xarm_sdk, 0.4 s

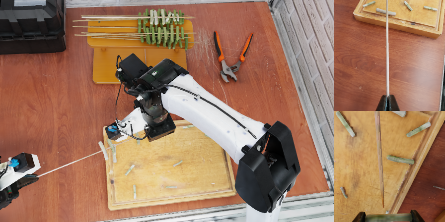R 281 -59 117, 0 -1 -100, 93 38 -1, 46. L 161 226 104, 27 -65 -71, -93 -38 0, 1. Camera -4 -5 872, 40 -11 -91, -5 -99 10
right.set_servo_cartesian([281.2, -59.1, 116.8, -179.7, 0.3, 112.3])
right.set_gripper_position(444)
left.set_servo_cartesian([161.2, 226.4, 104.2, -179.8, -44.6, -68.1])
left.set_gripper_position(9)

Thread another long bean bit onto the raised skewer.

right.set_servo_cartesian([271.8, -49.3, 116.8, -179.7, 0.2, 112.5])
right.set_gripper_position(411)
left.set_servo_cartesian([161.4, 226.5, 104.5, -179.8, -44.6, -68.1])
left.set_gripper_position(0)
